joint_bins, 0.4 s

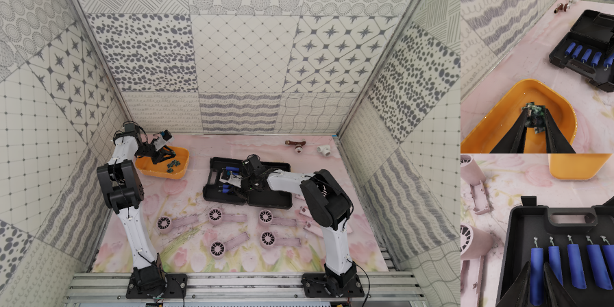R joints 36 121 78 -11 -30 -37, 360 52 41, 11 69 -71, 99 -15 0, 18. L joints 16 131 113 -58 48 75, 506 324 123, 36 -68 -64, -89 -45 -3, 26. Camera -120 62 886, 64 -1 -77, -1 -100 1

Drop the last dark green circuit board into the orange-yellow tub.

128 130 128 131 128 128 15 129 134 128 132 128 129 35
